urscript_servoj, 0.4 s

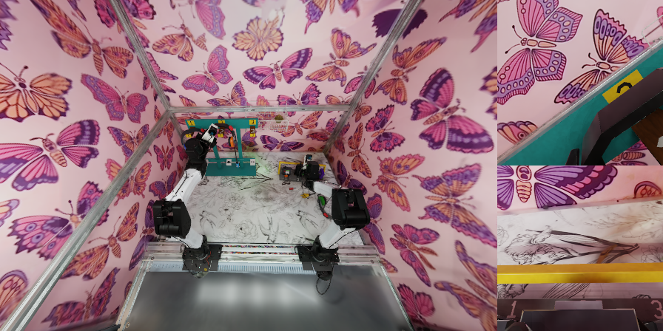R joints 2 101 53 17 5 6, 488 -300 115, 87 -4 -50, -9 -99 -6, 64. L joints -3 92 76 29 9 36, 514 259 423, 96 -19 22, -2 -80 -59, 8. Camera -107 35 872, 63 3 -78, 2 -100 -2
servoj([0.0355, 1.7591, 0.9333, 0.2976, 0.0803, 0.1017]) # right
rq_move(75) # right
servoj([-0.0473, 1.6082, 1.3233, 0.5043, 0.1523, 0.6295]) # left
rq_move(233) # left

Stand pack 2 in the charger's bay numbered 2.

servoj([0.0440, 1.8131, 0.9247, 0.3592, 0.0943, 0.1060]) # right
rq_move(115) # right
servoj([-0.0472, 1.6513, 1.2717, 0.6138, 0.1509, 0.6222]) # left
rq_move(255) # left
